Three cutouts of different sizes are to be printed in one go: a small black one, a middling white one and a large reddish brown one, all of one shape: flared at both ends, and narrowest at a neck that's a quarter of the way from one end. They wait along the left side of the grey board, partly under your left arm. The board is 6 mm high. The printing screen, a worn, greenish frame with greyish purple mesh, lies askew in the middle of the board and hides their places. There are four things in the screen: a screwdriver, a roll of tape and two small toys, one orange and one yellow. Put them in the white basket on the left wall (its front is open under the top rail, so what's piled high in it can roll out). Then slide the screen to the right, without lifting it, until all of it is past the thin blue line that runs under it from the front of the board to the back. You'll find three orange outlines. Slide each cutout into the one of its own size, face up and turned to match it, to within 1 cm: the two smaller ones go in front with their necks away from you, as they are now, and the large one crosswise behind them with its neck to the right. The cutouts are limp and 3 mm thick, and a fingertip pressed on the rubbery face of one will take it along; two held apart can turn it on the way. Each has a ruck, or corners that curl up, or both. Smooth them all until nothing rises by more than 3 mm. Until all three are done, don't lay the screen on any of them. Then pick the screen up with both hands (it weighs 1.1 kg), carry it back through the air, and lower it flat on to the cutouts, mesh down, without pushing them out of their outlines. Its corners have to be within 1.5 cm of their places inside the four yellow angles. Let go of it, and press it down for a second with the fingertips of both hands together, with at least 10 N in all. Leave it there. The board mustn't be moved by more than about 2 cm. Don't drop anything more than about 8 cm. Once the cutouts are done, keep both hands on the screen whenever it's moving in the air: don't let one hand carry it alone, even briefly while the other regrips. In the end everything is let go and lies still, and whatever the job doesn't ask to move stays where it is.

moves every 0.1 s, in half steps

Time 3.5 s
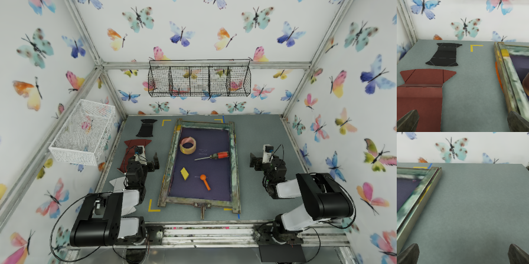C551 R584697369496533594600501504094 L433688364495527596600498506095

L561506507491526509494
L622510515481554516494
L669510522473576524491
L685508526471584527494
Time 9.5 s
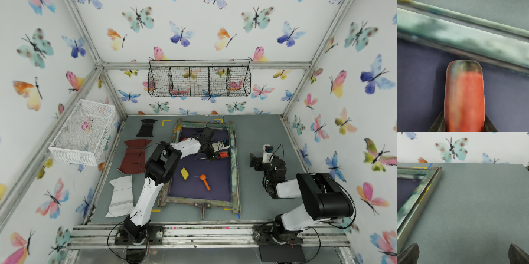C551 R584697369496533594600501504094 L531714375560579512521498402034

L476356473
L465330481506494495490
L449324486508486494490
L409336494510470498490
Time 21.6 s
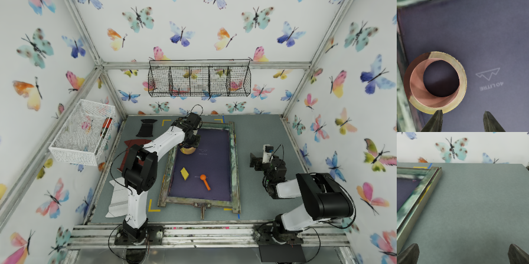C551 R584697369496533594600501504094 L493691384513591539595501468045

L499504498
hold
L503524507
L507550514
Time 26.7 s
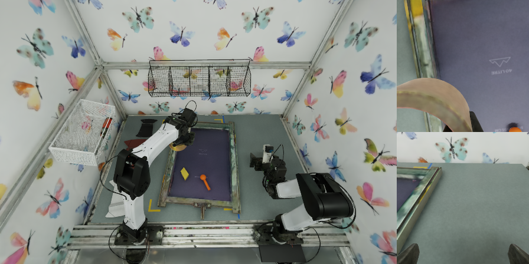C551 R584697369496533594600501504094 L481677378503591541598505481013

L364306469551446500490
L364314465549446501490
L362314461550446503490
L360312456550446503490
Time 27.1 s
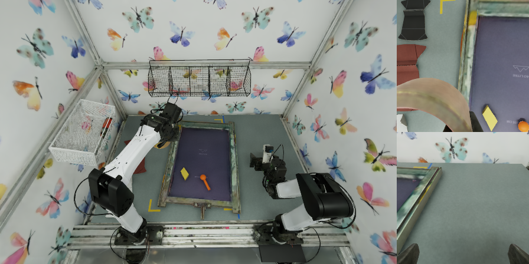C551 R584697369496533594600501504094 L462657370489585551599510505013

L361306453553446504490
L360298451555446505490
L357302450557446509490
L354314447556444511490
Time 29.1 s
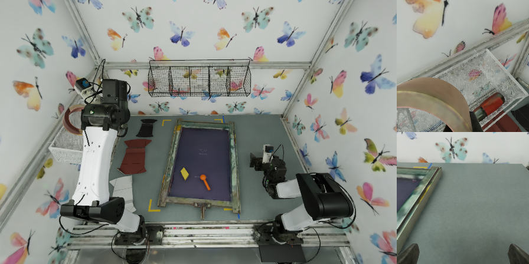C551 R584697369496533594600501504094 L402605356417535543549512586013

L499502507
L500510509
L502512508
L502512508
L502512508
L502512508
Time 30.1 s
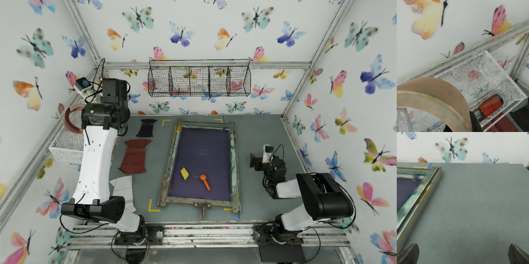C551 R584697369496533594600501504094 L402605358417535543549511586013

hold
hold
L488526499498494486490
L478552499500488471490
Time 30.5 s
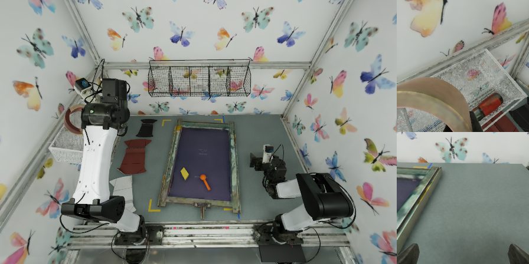C551 R584697369496533594600501504094 L401607357417538542549510587013

L465578501501482455490
L461594503503480445490
L466598503506480442490
L470594503509480440490
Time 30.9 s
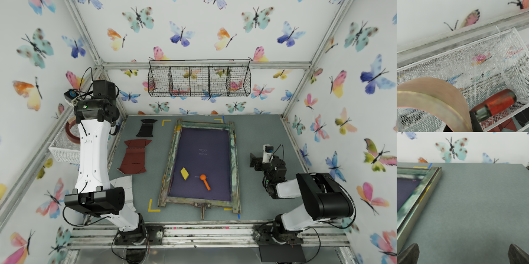C551 R584697369496533594600501504094 L393620357425557532538499593013

L478588504509482443490
L481584507506484446490
L488574508503488454490
L494564507503490463490
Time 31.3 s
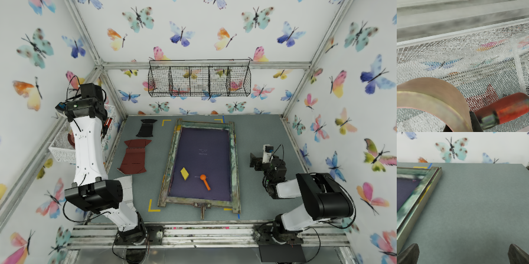C551 R584697369496533594600501504094 L388631358438573527526487596013

L500544504502494472490
L502534504501496479490
L502522504500498487490
L504518503498500492490
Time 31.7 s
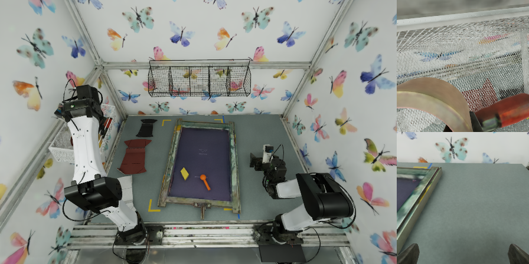C551 R584697369496533594600501504094 L387635358444578527522483596013

L503514501
L502512499
L500510500
L499508498
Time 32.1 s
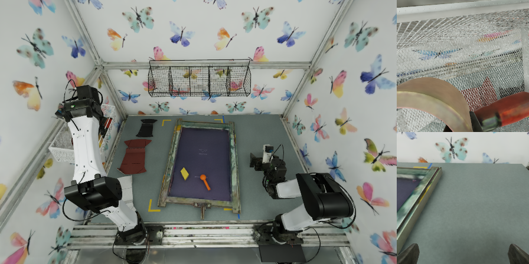C551 R584697369496533594600501504094 L388636358445579527523483596013

L499508498
L500506500
hold
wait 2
L500502500499500498514
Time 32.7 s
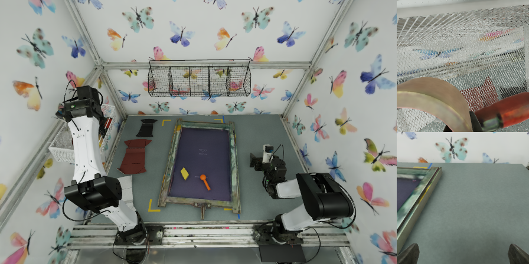C551 R584697369496533594600501504094 L388636358445579526522483596014

L500502500499500498512
L500500500500500500509
hold
hold
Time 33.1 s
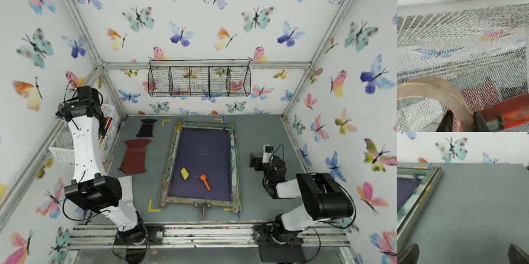C551 R584697369496533594600501504094 L388637358445580526522484596024

hold
L517462499499508521500
L532426498496516539500
L544390495496522557500
L542366487497526568500
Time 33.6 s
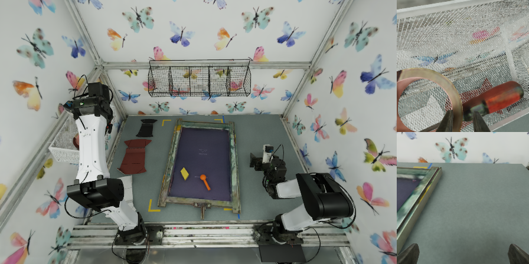C551 R584697369496533594600501504094 L394630361437571530534490594024

L535356475498524572500
L531350468497522574500
L543366473498526565500
L554384479498532556500
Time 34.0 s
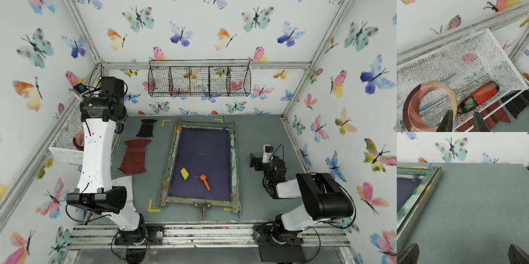C551 R584697369496533594600501504094 L403612360424550542550505586024

L585442484492546526500
L612490489487560500500
L633534492479568483500
L648564495472572473500
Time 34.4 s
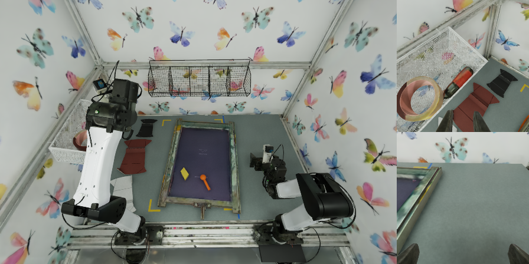C551 R584697369496533594600501504094 L421611359439551560573509567024

L648584486473562471500
L646594478476552472500
L639608461481532478506
L630610452488516479506
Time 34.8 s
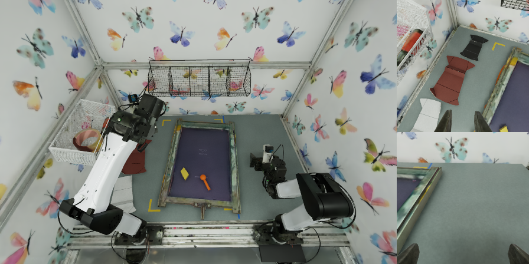C551 R584697369496533594600501504094 L445628356462567563590511542027

L622610449496502482507
L614606451500494482500
L608602453503488483505
L607602459503486483500
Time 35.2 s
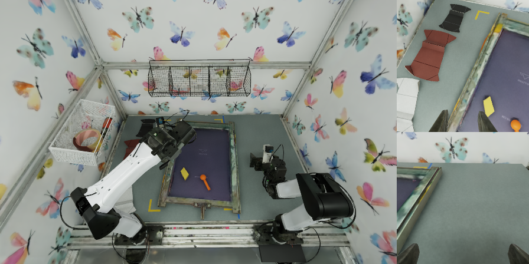C551 R584697369496533594600501504094 L466648347469574559593509537034

L611610463501484484506
L613618462500486487505
L615618462498488486506
L615618459498488486500
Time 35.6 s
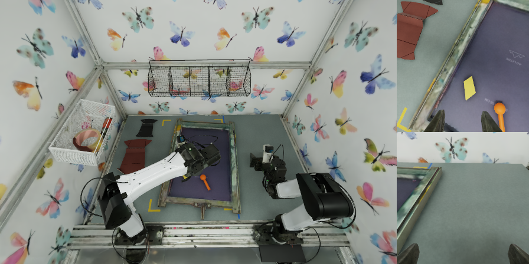C551 R584697369496533594600501504094 L485668340471578556592507538041

L617620458497490484506
L617624454492490484500
L619626453491492485506
L621626452491492485500
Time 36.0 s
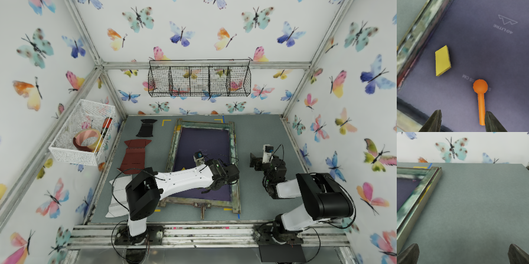C551 R584697369496533594600501504094 L504689333473581552592506540048

L587578468495494485500
L550532483499494487500
L517496494501496488500
L507486501501496493500
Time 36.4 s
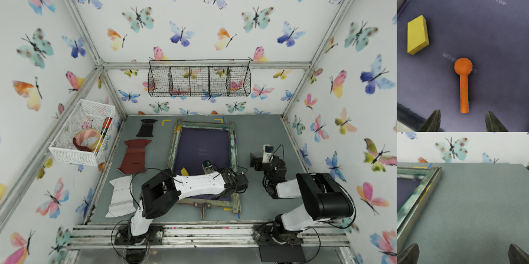C551 R584697369496533594600501504094 L513698329476583550591502541049

L502488499
L500488500
L497488499
L497490499
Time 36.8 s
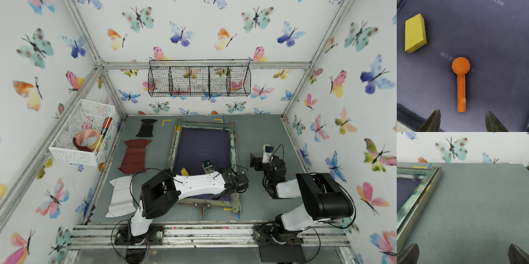C551 R584697369496533594600501504094 L513697329477584550591500541049

L495492498
L496492500
L496494500
L497494499
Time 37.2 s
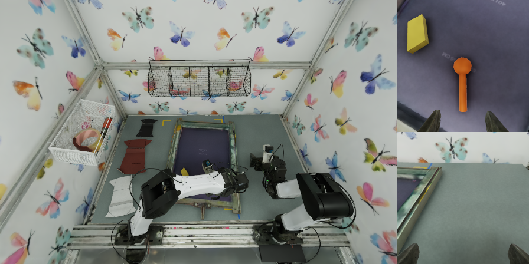C551 R584697369496533594600501504094 L513697329476584550591501542049

L500494500
hold
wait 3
L495524509
L491548519
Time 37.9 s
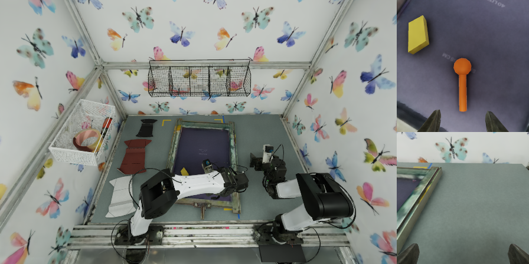C551 R584697369496533594600501504094 L513697330477584550591500542049

L489570527
L488582530
L495578527
L499574522
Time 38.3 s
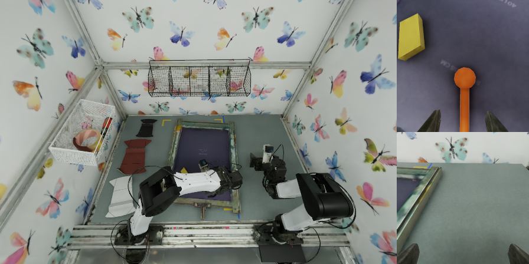C551 R584697369496533594600501504094 L510704334477584550590499544049

L500570518500506504500
L497568517498504505500
L495564513499504507500
L492560511499504507500
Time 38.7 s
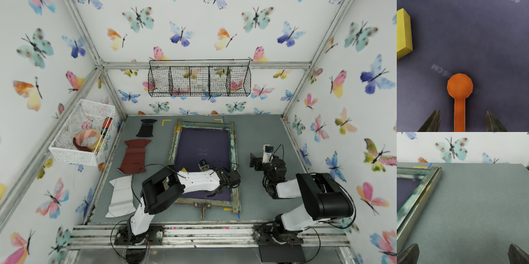C551 R584697369496533594600501504094 L510709337478584550590497544049

L492550506499504507500
L492542502499504507500
L494536501499504507500
L491536500497504508500
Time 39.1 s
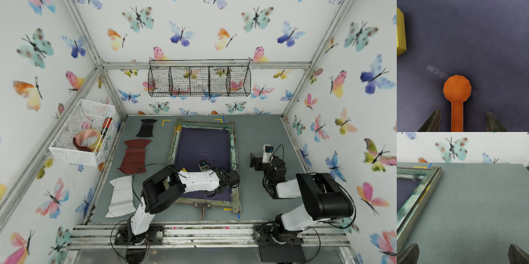C551 R584697369496533594600501504094 L511711337480584551590496543049

L488536499498504510500
L488536499498502510500
L488530499498502510500
L494518501498502505500
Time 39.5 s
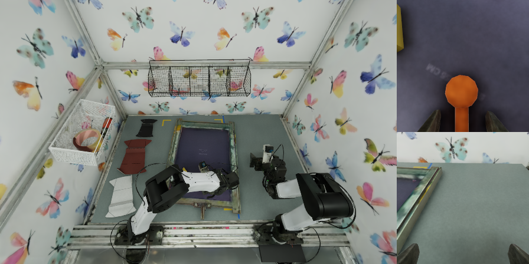C551 R584697369496533594600501504094 L509714337477584550591500542049

L498504501
L498504501
L497504499
L497504499
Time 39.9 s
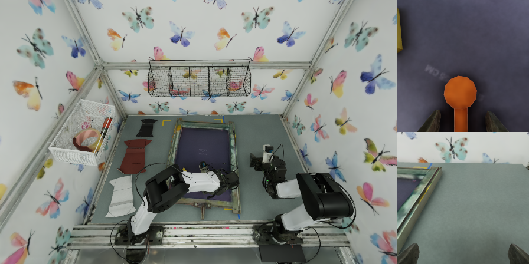C551 R584697369496533594600501504094 L510714337477583550591500541049

L497504499
L497504499
L497504499
L497504499
L497504499
L497504499
L497504499498500501460
L497504499498500501460
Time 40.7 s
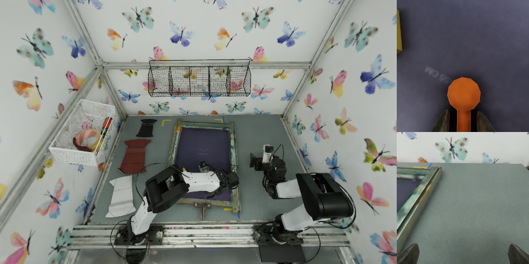C551 R584697369496533594600501504094 L510714337477583551591500541028

L498502496498500501470
L498502496498498501475
L498502496498498501475
L498502496498498501475
L498462496
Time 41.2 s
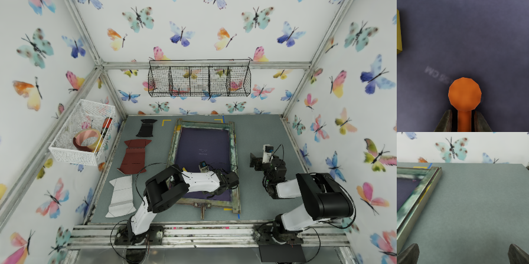C551 R584697369496533594600501504094 L509714337477583551591500541026

L498422496
L496386497
L505352502
L486334509506504495490
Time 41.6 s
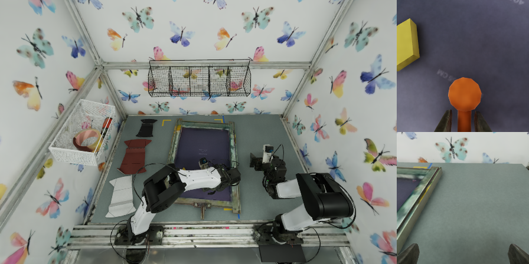C551 R584697369496533594600501504094 L509705338474584548591504542026

L462328513507506497490
L414336525508510503490
L385344537508514507490
L367348545509518509490
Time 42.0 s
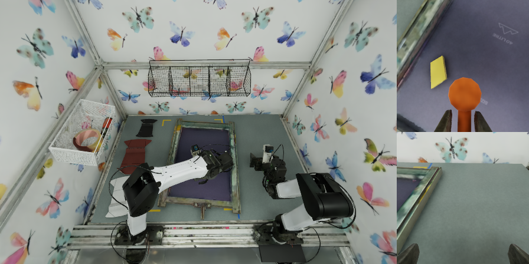C551 R584697369496533594600500504094 L496685343475584549591503541026

L358354545510522513490
L362360545511526515490
L364364544512528516490
L366364543512528516490
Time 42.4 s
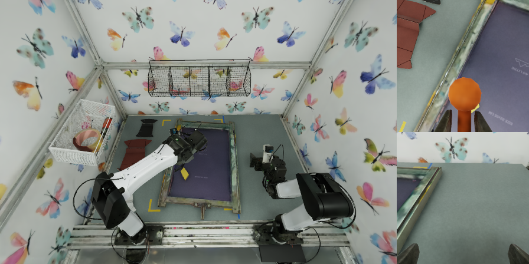C551 R584697369496533594600500504094 L472667352474581552593507536026

L370364543509530515490
L377358545510532513490
L381352547514532511490
L383352542514534511490
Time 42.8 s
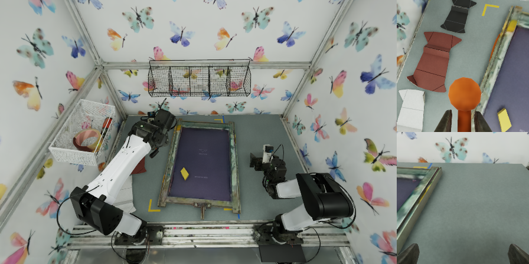C551 R584697369496533594600501504094 L448651361471579553594514531026

L386352540514536511490
L388354539514536511490
L393364541514536511490
L398392537512536512490
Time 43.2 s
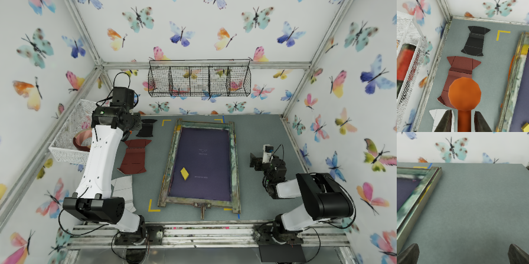C551 R584697369496533594600500504094 L424631369472575559595516525026

L401410529513534514490
L405424518515532513490
L408426517519530513490
L409426518524528513490
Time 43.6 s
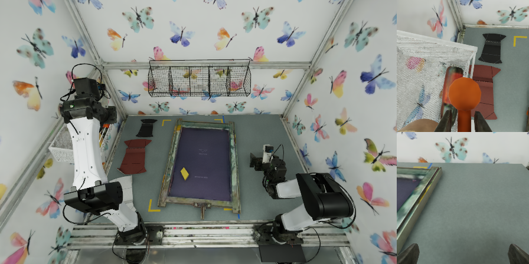C551 R584697369496533594600500504094 L402626371472574561596520519026

L408424521527526514490
L449430519526524512490
L490436516523520511490
L523442511522518509490
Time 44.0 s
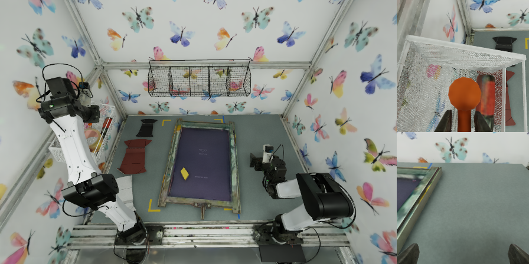C551 R584697369496533594600500504094 L389625372474573564597521515026

L527438511522514509490
L524438509521512508490
L521440508521510508490
L519444507519506509490
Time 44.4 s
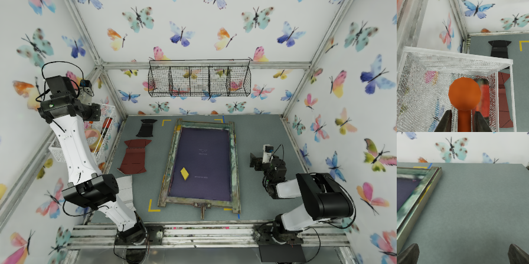C551 R584697369496533594600500504094 L391622374477570567597522511026

L512458501516504506490
L507468497511500504490
L502476495508500503490
L498490496
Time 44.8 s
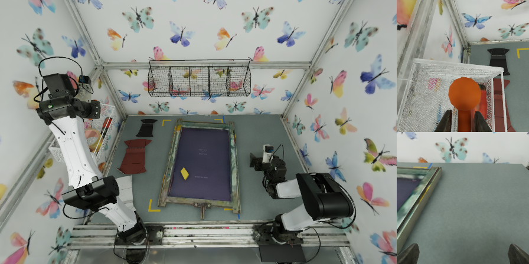C551 R584697369496533594600500504094 L393617374476565572597523511026

hold
L497506499
L498508501
L498508501
L500508500
L500508500
L500508500
L500508500
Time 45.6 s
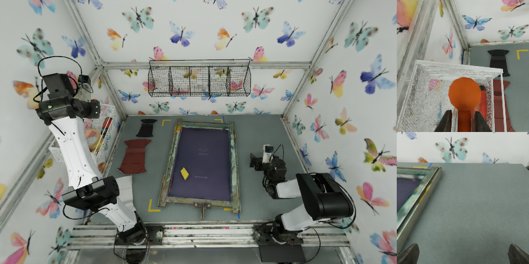C551 R584697369496533594600500504094 L393616374476564573597524511026

L500506500
L500504500
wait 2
L493526503492502497490
L488548508485504496490
L482576513477506493490
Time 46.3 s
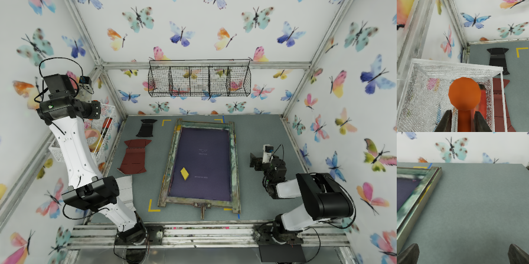C551 R584697369496533594600500504094 L393619374477566571597523509026

L475596516472506491490
L473608517468508489490
L475608516468508489490
L480596514471510489490
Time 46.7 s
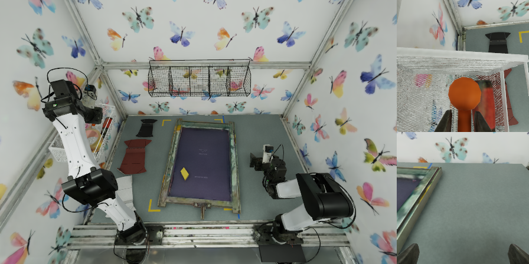C551 R584697369496533594600500504094 L389632377482576562598520504026

L483586510473510490490
L486572507479508492490
L488562503481506493490
L492548502486504493490
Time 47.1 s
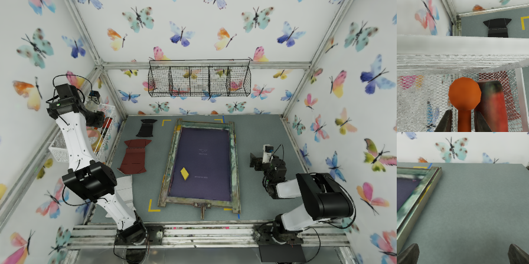C551 R584697369496533594600500504094 L387641378486582556598518499026

L492540502489504494490
L494536501489502494490
L496536500489502494490
L496536500489502494490
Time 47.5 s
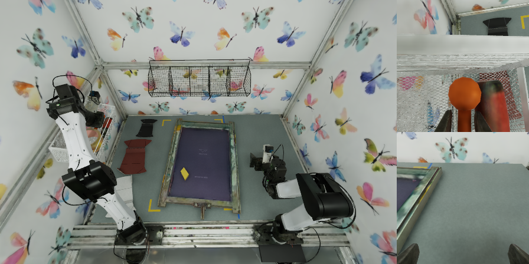C551 R584697369496533594600500504094 L387641378486582556598518498026

L496536500489500494490
L496536500489500494490
L496536500488500493490
L497534499489500494490
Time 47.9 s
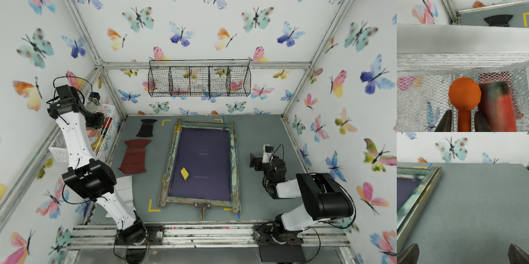C551 R584697369496533594600500504094 L385644379487583554599517498026

L504520498493502494490
L508504494
L508504494
L508504494
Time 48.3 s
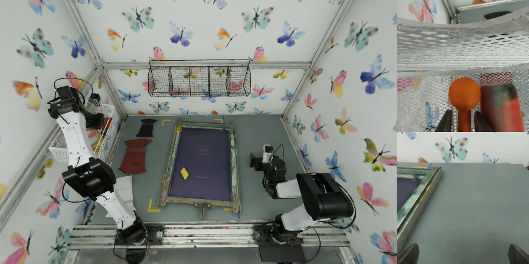C551 R584697369496533594600500504094 L385645379487584553599517497026

L508504494
L506504495
L507502497
L505502497
L505502497
L503502496
L504502498
L504502498
L504502498
L504502498
L503502496
L504502498
L504502498
L503502496
L503502496497500499514
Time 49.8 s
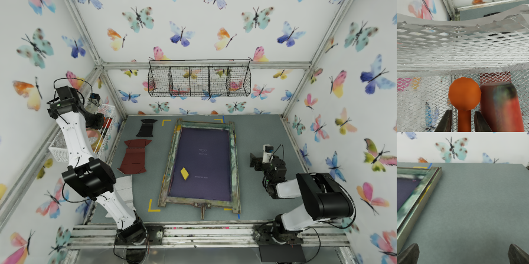C551 R584697369496533594600500504094 L385645379488584553599516497026

L504502498497500499505
L504502498
L508504498
L507504501
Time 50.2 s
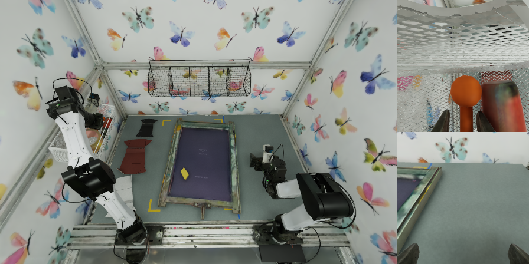C551 R584697369496533594600500504094 L384645378487584553599517497030

L507504501
L505504502
L514466496508498503500
L522430490518494505500
L528394485528492509500
L535360481538492511500
